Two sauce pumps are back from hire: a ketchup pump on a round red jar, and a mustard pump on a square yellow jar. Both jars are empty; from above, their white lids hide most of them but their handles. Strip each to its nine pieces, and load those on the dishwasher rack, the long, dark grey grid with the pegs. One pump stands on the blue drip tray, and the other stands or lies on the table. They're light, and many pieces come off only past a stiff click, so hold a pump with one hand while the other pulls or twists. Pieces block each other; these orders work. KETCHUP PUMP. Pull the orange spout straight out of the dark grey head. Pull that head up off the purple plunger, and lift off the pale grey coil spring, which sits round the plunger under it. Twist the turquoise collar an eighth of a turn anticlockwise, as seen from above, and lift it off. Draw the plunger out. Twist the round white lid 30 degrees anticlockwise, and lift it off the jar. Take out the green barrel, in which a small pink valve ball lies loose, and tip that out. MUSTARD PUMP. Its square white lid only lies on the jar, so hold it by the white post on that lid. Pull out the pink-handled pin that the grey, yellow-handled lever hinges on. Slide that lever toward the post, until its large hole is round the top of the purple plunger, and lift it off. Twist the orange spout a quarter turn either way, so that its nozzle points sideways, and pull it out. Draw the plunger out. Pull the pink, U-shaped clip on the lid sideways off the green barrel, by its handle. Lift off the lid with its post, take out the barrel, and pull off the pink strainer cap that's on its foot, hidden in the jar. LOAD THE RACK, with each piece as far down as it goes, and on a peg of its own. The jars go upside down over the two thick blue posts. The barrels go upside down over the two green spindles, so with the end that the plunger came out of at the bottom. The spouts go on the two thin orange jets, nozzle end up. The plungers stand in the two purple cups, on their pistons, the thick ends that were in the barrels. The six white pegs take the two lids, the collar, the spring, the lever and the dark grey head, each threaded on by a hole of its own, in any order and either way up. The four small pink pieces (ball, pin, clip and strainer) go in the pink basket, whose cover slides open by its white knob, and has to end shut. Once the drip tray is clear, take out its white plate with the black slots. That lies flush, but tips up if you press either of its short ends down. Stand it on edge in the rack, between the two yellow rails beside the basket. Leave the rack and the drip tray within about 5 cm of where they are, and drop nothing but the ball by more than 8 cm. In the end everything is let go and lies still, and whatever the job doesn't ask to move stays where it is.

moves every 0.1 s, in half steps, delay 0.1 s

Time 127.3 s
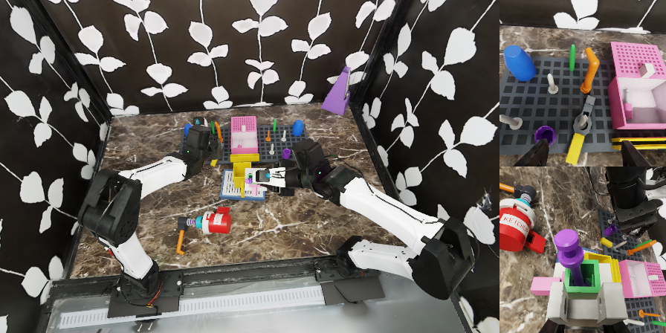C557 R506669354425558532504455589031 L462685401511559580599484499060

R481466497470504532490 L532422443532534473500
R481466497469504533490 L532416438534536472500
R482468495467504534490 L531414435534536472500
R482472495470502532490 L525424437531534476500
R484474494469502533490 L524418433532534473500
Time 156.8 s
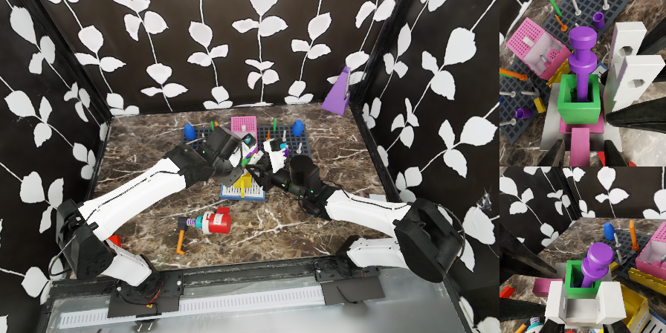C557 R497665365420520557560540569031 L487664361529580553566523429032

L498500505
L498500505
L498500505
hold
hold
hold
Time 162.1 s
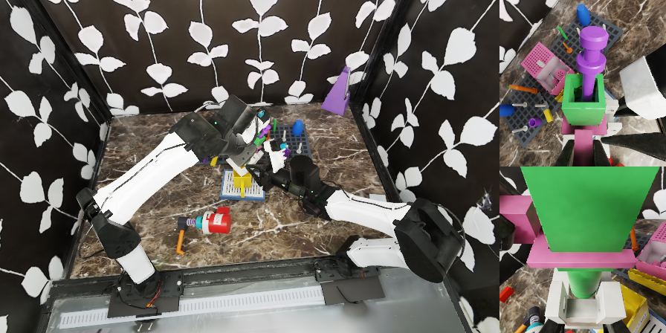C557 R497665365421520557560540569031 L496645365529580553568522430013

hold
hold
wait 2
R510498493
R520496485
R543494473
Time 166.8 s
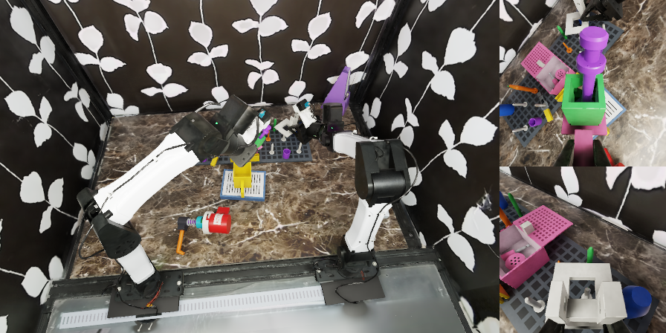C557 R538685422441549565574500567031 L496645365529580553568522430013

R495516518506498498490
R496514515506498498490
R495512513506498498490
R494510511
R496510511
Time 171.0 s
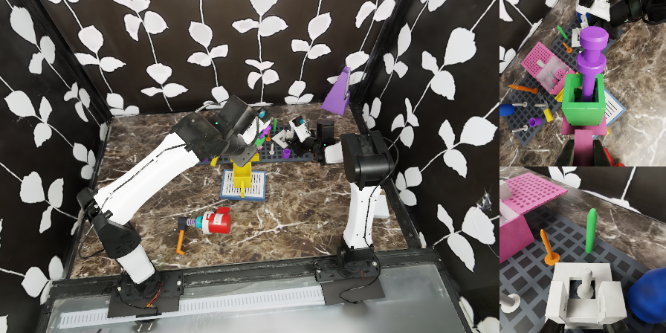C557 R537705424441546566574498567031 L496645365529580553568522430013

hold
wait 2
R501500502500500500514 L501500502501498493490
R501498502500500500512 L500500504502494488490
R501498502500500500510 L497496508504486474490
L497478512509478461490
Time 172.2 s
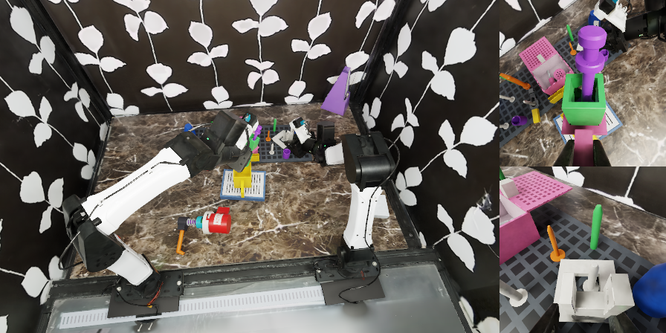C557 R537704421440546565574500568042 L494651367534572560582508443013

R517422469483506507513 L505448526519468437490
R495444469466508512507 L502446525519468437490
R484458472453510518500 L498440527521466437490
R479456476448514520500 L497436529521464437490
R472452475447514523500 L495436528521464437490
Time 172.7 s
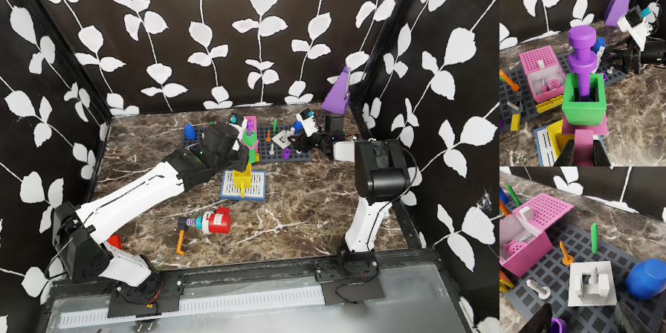C557 R539693417440549563576510564054 L494653370540560569590489457013

R472450471445516524500 L493438529521464437490
R473450468445516524500 L491438525521464437490
R475448467442516523500 L491438525521464437490
R472446466442516523500 L492436523521466437490
R472444464445516524500 L490434522522466436490
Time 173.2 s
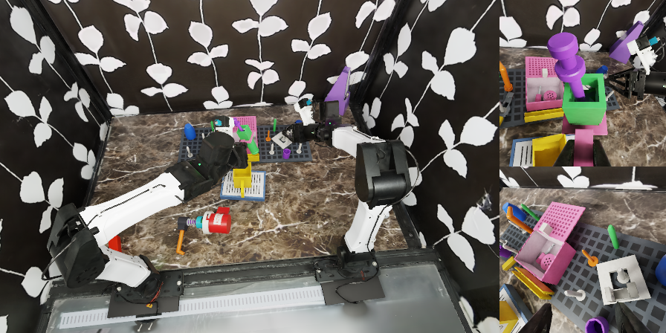C557 R533684415437558551577541549054 L493653375538543582590463477013

R473448462442516523500 L491436519522466436490
R472452460440516523500 L492438517521466437490
R473450462442516523500 L493442514521468437490
R473456462440514523500 L494452516519468437490
R472466460438514522500 L494464516516468441490
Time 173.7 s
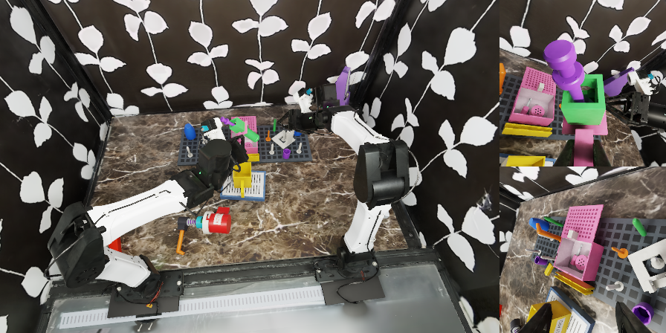C557 R527673413433561541574561530054 L490649379532526591580441489013

R471472462436514523500 L494470516514468442490
R470470461435514521500 L493468514514468442490
R470466461438514522500 L490468513516468441490
R473462462438514522500 L490472511516468441490
R472462460438514522500 L490474511515468444490
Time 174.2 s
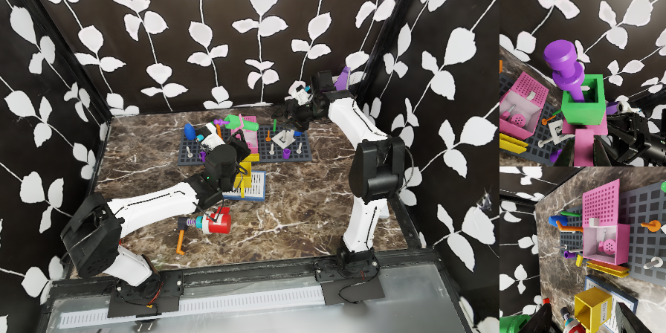C557 R521664410426561527564577499054 L489647383517511598559419499013

R471462462438514522500 L489476509515470444490
R470462461438514522500 L490474507513476453490
R470460461438514522500 L493470503513480460490
R471456462438514522500 L497466499511488469490
R470454465438514522500 L503466497509494476490
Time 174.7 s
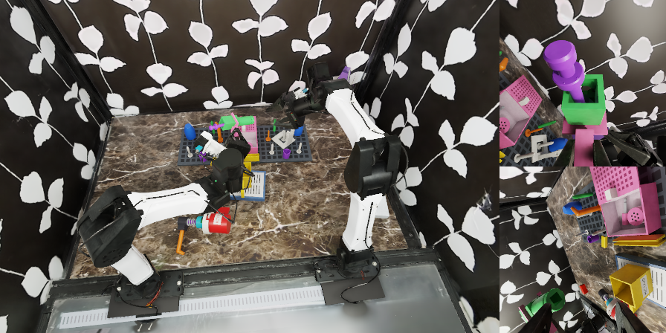C557 R515656406419556515551581470054 L486648385501504600539408503013

R471456467440512522500 L507468497508498483490
R473460468443512520500 L510470498506500489490
R481470471452508516500 L512472497506502489490
R484474474458508514500 L512474497505502491490
R486476478464506513500 L510480498504502494490
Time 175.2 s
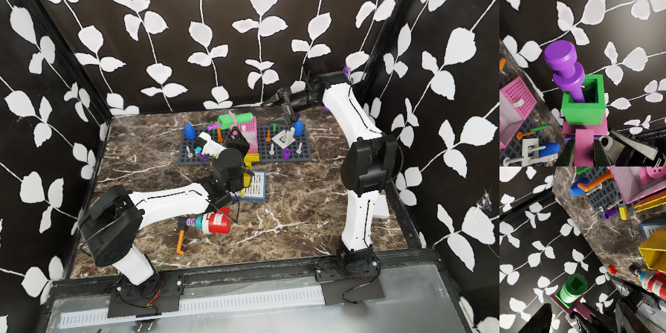C557 R509649403413549507537574444054 L486646385499502600534406502013

R487476480468506512500 L506488498
R488476481472504510500 L502494499
R489476485477504508500
R490476487480504509500
R490478487479504507500
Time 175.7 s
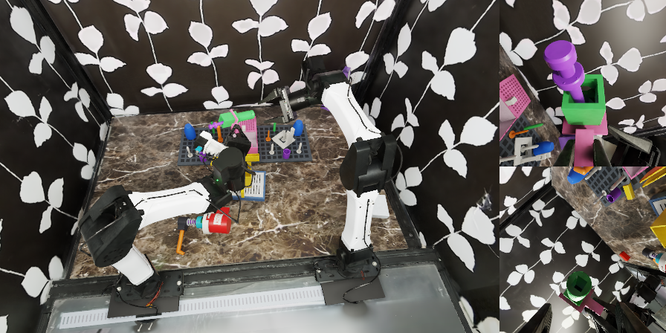C557 R507646401410544503530567432054 L487644385500500600532405501013

R493480488483502507500
R495482489489502505500
R497484493494500502500
R499486494
R499488494
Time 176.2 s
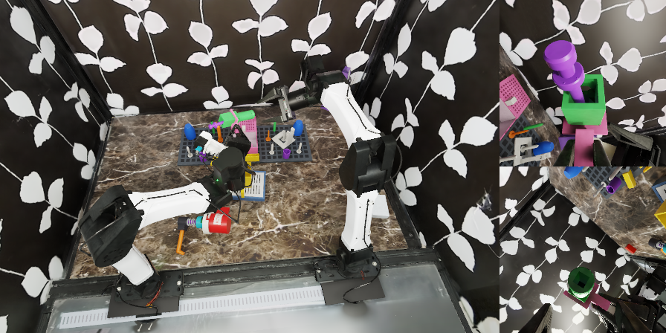C557 R506645400409542502527562426054 L487644385500500600532405501013

R499490494
R501494491
R501498493
R499500494
hold
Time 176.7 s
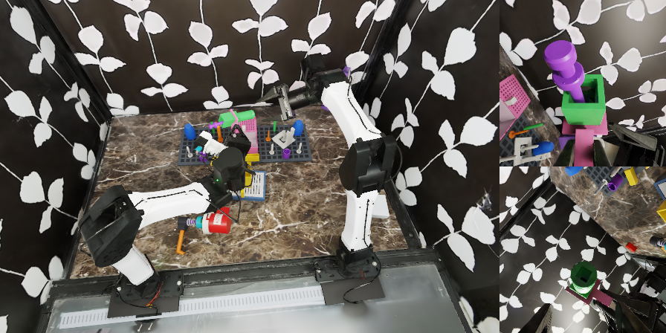C557 R506643400409541501527562426054 L487644385500500600532405501013

hold
hold
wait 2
R492502501
R481508502501500502500
R467514503499500503500
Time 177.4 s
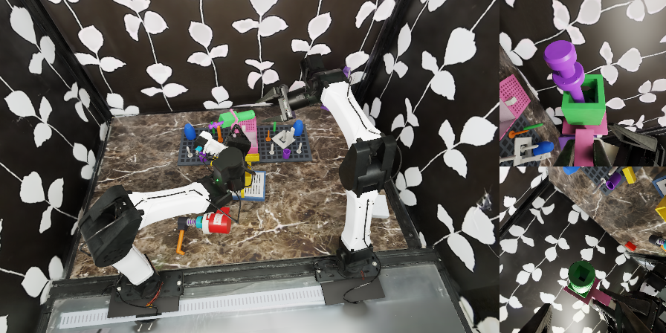C557 R505643399409541500528561426054 L487644385500500600532405501013

R463520505
R464520507
R472518510498502501500
R480516513
R484520513
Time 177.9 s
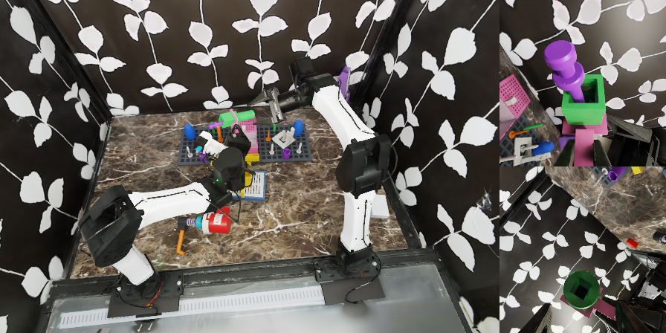C557 R498645398408539497528561426054 L487644385500500600532405501013

R485524515
R482528514
R487528514
R490530513498506496500
R493530514498506496500
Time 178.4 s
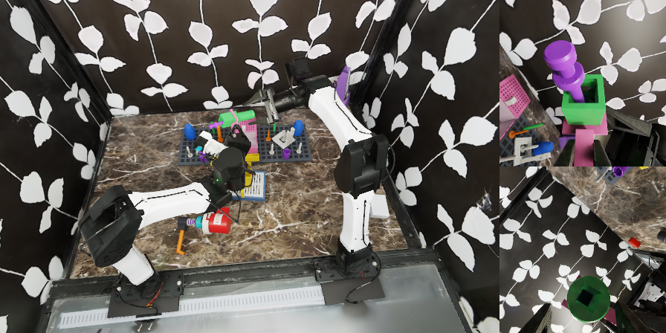C557 R495645398408538497528561426054 L487644385500500600532405501013

R496528515498506496500
R497518514
R499518513
R500520511
R500520511
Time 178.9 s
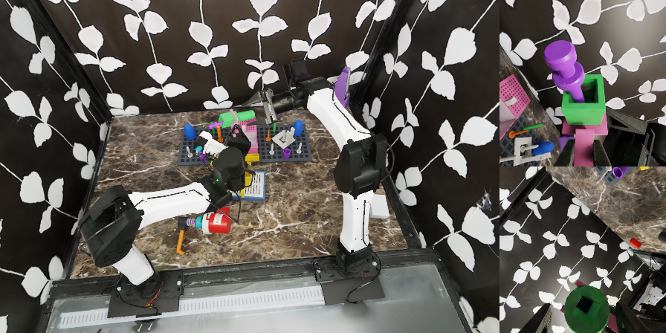C557 R494646398408538497527561426054 L487644385500500600532405501013

R500520511
R499516509
R501510506
R500506504
R501506502
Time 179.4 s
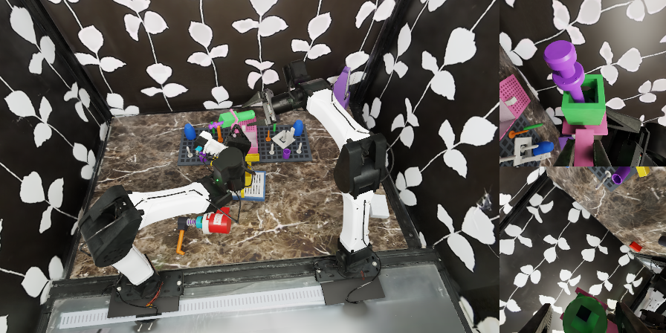C557 R494648400408540499527561425054 L487644385500500600532405501013

hold
hold
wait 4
R500500500500500500460
R500500500500500500460
R500500500500500500466
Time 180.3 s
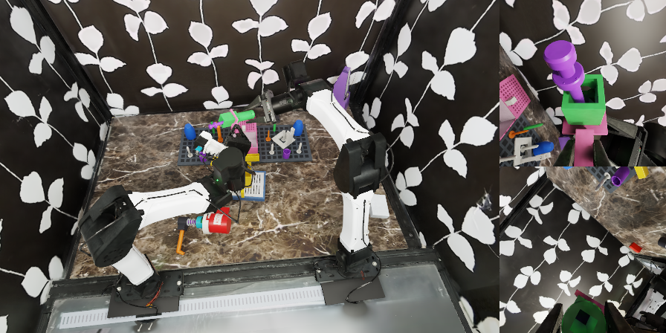C557 R494648400408540499527560425031 L487644385500500600532405501013

R500500500500500500474
R500498500500500500474
R500500500500500500474
L504502498
R502500504 L506502498500502500490
R501500508504502498490 L512504493500506500490
R503498512 L519506489498508501490
R503498518506504499490 L524506485498510501490
R505498522508506499490 L531508482498512501490
R505494526510508498490 L537508480498514501490
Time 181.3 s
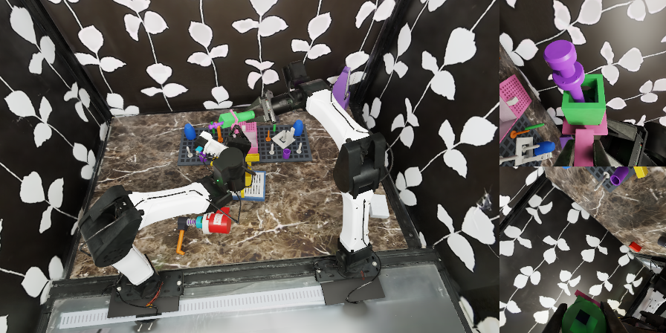C557 R494649400408540499527560425027 L487645385499501600532405501013

R506494528512508497490 L543510477498516501490
R504494529512508497490 L544510477498518501490
R504494529512508497490 L541508478498518501490
R502494525510508498490 L532506484500516500490
R499494522508506499490 L528504484501514497490
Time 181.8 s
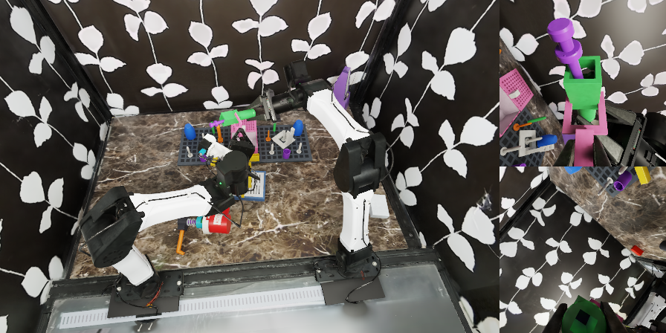C557 R495649402408540502526562426027 L490646382502502600534406502013

R499494522508504499490 L529504481501512497490
R498494520506504498490 L529504481501512497490
R499496518506504498490 L528504484501512497490
R499496513506504498490 L525504487501512497490
R499494509 L518506492501510497490
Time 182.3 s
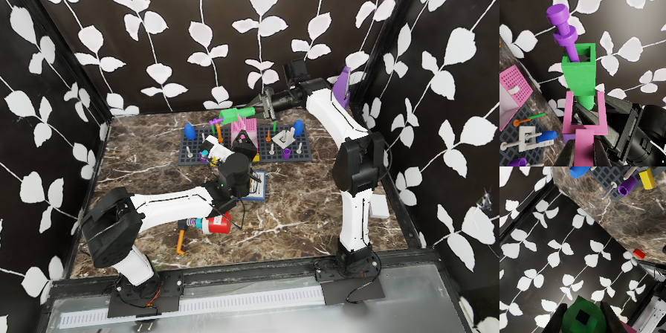C557 R494649404409541504525563426027 L493645380504502600534406501013

R500486504 L507508497
R499484503 L504508498
R498482501 L502510499
R499482503 L500512500
R498484501 L498514501
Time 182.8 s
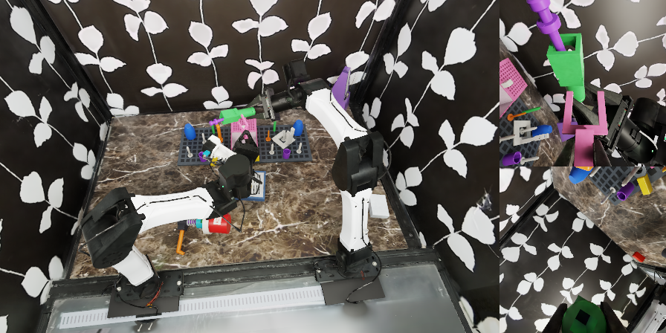C557 R494650405409542505525563426027 L494645379507501600532405499013

R500490500 L498512501
R499496498 L498506501
L498504501
hold
hold
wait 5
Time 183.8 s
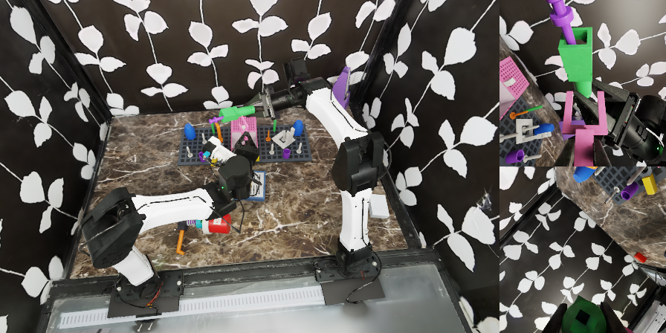C557 R494648405409541506524564427028 L494646379508502600533405499013

hold
L482502493
L462504484
L440500471499500503490
L423482463
L414474463
L440482476
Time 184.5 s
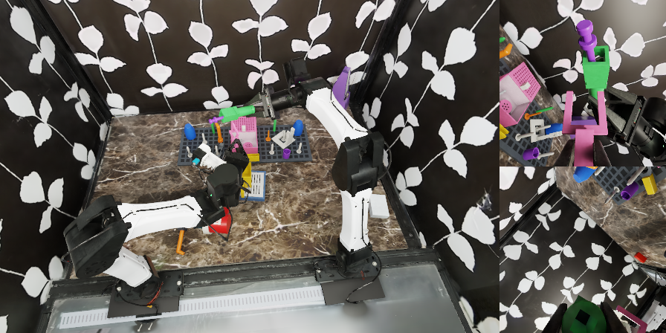C557 R494648405409541506524564427028 L485648374508503600534406500013

L444496476499504503490
L441506475496504506490
L423510468495504509490
L444500476496504506490
L458510490490508513490
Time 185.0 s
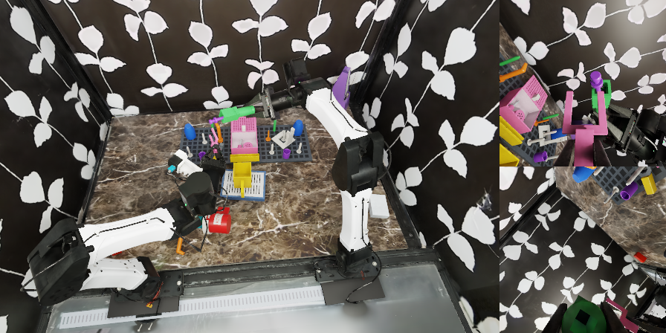C557 R494649405409541505524564427028 L471647368508502600533406499013

L467530503484512524490
L473552518475516537490
L484560529471520543490
L498564536467526549490
L506556539467528549490
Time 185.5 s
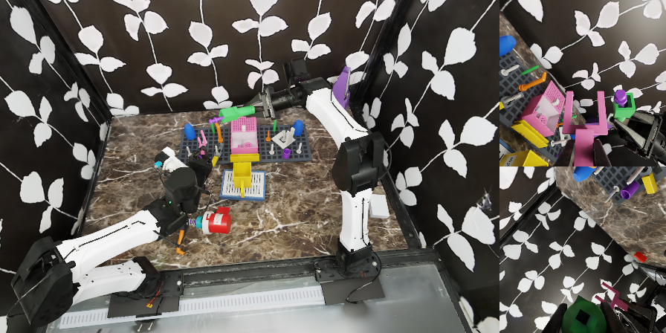C557 R494648405409541505524564427028 L462652371511514598545411507013

L508550540469530548490
L508550538469530548490
R512502488 L503552538467528549490
R523502477 L501552539469528548490
R544500459500502500490 L502546534471526545490
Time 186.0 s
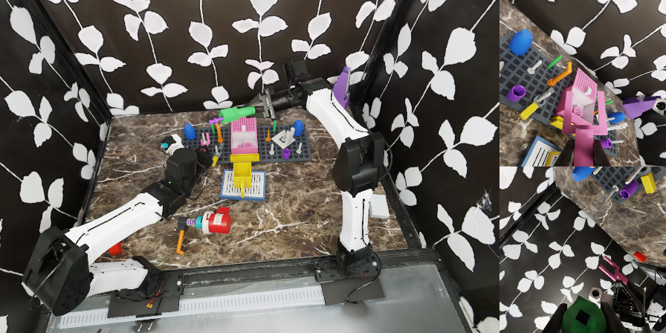C557 R495649404409541505525563426028 L462663380517538591568429517013

R557496451503504501490 L500542530474524542490
R563494453504506500490 L502534525476522536490
R565494454507506501490 L512528532479520533490
R563498453507504501490 L521526539479518533490
R562506452 L527528543481518532490
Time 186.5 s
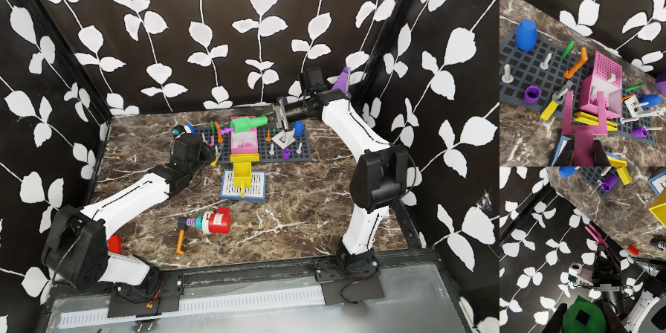C557 R505648392409541507522562425027 L463672387518556581584448517013

R564506451504502500490 L536530548480518535490
R564508446502502499490 L544530551478518535490
R560512446 L544526551479516533490
R546510456 L547530547480516535490
R535512465497500497490 L545534544478516535490
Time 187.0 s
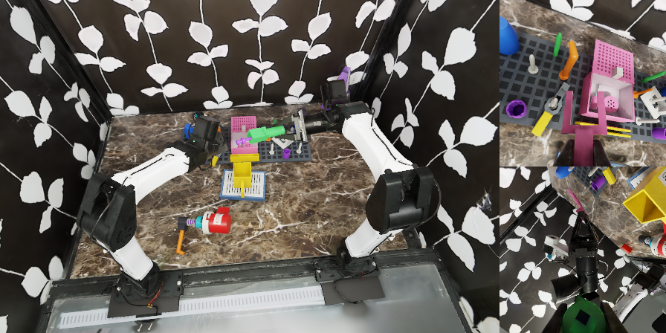C557 R517647382409540512519565426028 L471678399514568572592465515013

R528516473 L542532543478514535490
R521516482495500498490 L534532538480512535490
R514514492 L525530528482512534490
R507512497 L520526522483510531490
R506512498493498499490 L515522515484508529490
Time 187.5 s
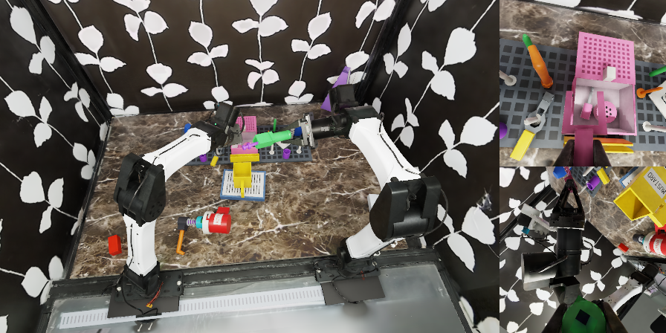C557 R521647378409540512519565427028 L480683409510576564597479510013

R506512498493498499490 L511520510487508525490
R506512498494500501490 L503518503488506523490
R505510502 L501516502491504519490
R503508503 L502512504493504518490
R502508504 L504512505492504517490
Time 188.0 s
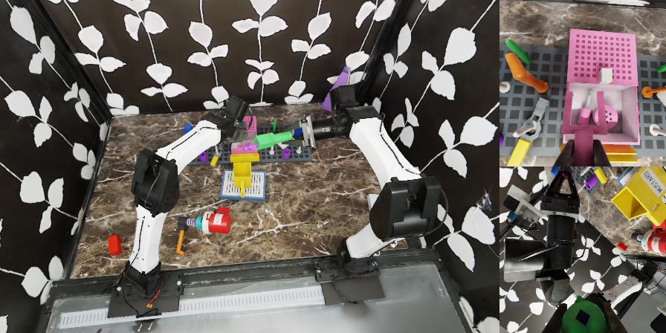C557 R521648377409541512519565426028 L484686413505581558599489507013

R501508502 L507512506492504517490
R499508503 L507512506492504517490
R501506502 L504512500494504516490
R501504502 L500510496495504513490
L496508491497502512490
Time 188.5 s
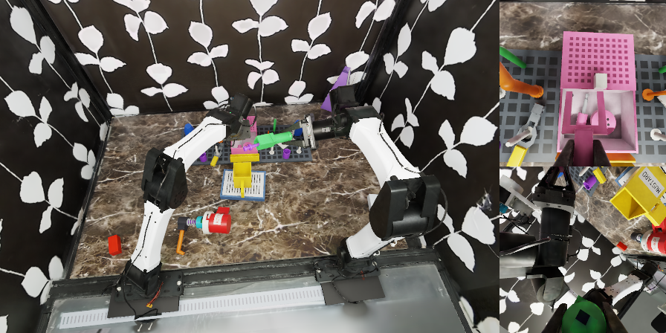C557 R521648377409541511519564425028 L486687416503583556600493506013

L496504495498502510490
L497504497498502510490
L497504497498502510490
L498504496499502507490
L498504496499500507490
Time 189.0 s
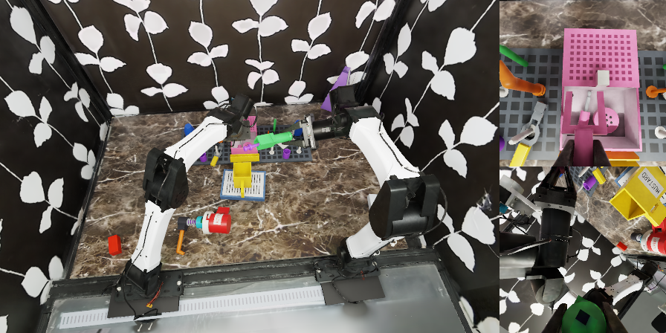C557 R522649378409541511519563425028 L486688415501583555600496505013

hold
hold
hold
hold
hold
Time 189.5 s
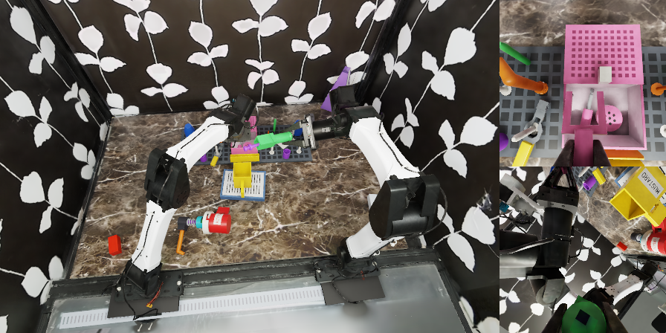C557 R522649378409541511519563425028 L486688414498584554600499504013

hold
L501504502
L501510502
L500526500502502499490
L502542499
L500552500503502501490
L503538507506502499490
L507522512509502496490
L506520513509502496490
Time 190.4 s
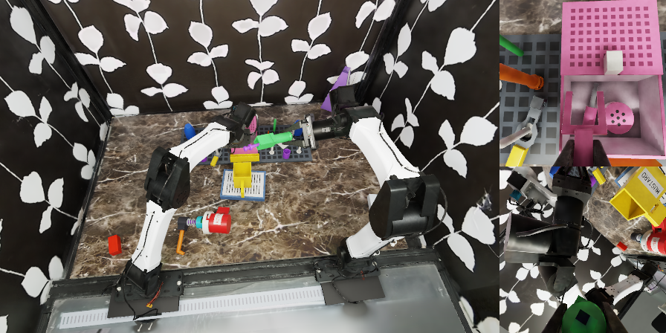C557 R522649378409541511519563425028 L485696413497585553600501504013

L505520511507502497490
L502520510
L502518510
L499522509
L499528507
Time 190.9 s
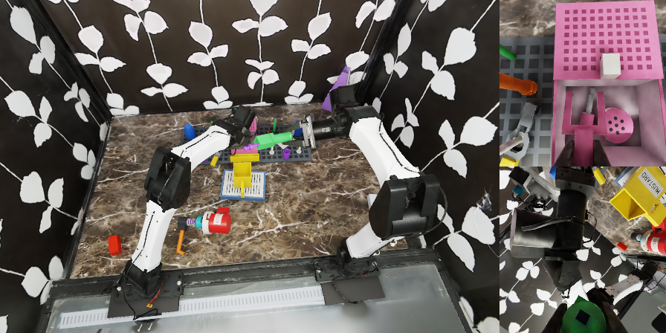C557 R522649378409541511519563425028 L486699415499583556600500502013

L496532506
L495528504
L495520504
L494514502
L494512502
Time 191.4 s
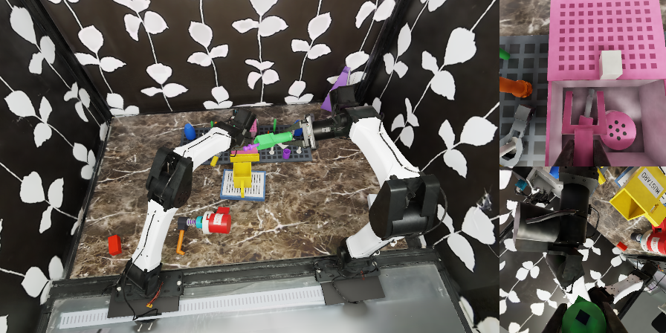C557 R522649378409541511519563425028 L486702415499583556600500502013

L494512502
L494512501
L496510500
L500504500
hold
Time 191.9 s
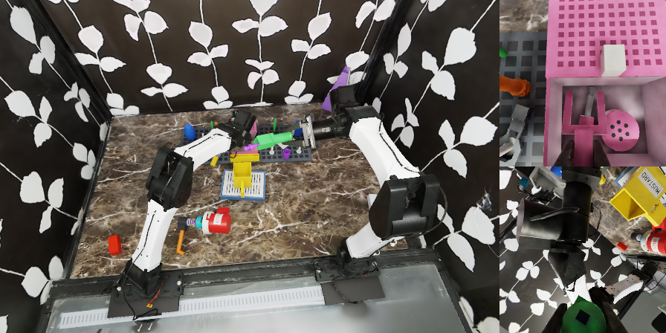C557 R522649378409541511519563425028 L486703415499583556600500502013

hold
hold
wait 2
L500498500499500498514
L500500500500500500513
L500500500500500500510
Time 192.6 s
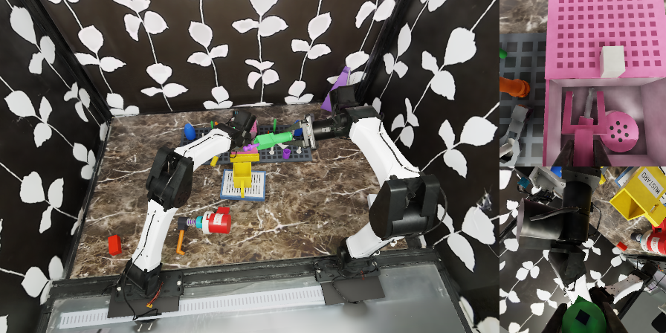C557 R522649378409541511519563425028 L486703415499582557600500502020

hold
hold
hold
L500486500
L500474500
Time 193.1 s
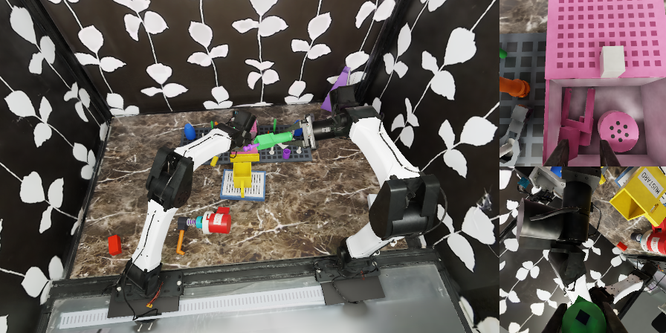C557 R522649378409541511519563425028 L486703415499582557600500502025

L499444498
L498414496
L490400476504500489500
L479398450507502482500
L468404427510502472520
